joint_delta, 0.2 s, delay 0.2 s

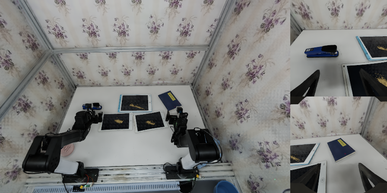R joints 1 90 13 63 4 3, 367 -308 102, 97 -5 -22, -6 -100 -4, 90. L joints -3 86 27 32 2 -1, 390 279 88, 89 -7 -46, -7 -100 2, 90. Camera -125 -70 894, 63 -3 -77, -3 -100 1

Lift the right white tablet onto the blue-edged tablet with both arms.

R505415548284474508500 L425470552359442431500
